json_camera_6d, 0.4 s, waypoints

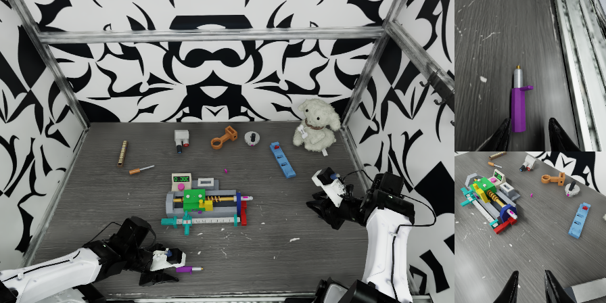R 240 137 751, -58 -4 81, 68 -58 46, 27. L -152 351 790, 71 48 52, -2 75 -66, 37. Camera 861, 0 -64 -77
{"right": {"position": [0.240, 0.137, 0.751], "rotation": [-0.445, -0.817, -0.367, 0.678, -0.575, 0.458], "gripper": 0.027}, "left": {"position": [-0.152, 0.351, 0.790], "rotation": [0.707, -0.454, -0.543, -0.021, 0.753, -0.657], "gripper": 0.037}}

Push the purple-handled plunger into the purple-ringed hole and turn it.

{"right": {"position": [0.240, 0.137, 0.751], "rotation": [-0.445, -0.817, -0.368, 0.678, -0.575, 0.458], "gripper": 0.027}, "left": {"position": [-0.142, 0.347, 0.805], "rotation": [0.711, -0.457, -0.535, 0.024, 0.776, -0.631], "gripper": 0.038}}
